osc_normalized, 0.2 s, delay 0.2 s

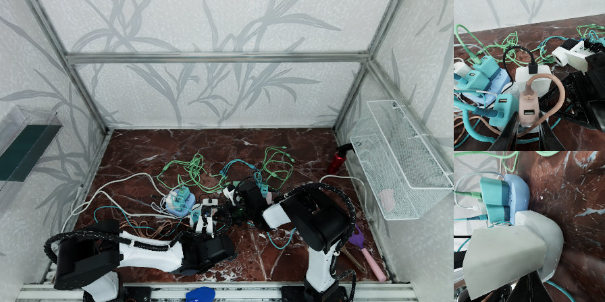R 256 13 40, 6 89 -46, 3 -46 -89, 1. L 226 38 75, 88 -1 -47, -7 -99 -10, 26. Camera -130 -42 889, 64 1 -77, 0 -100 -1

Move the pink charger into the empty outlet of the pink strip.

[0.000, 0.000, 0.000, 0.000, 0.000, 0.000, 0.95, -0.018, 0.010, 0.028, 0.043, 0.060, -0.033, 1.00]
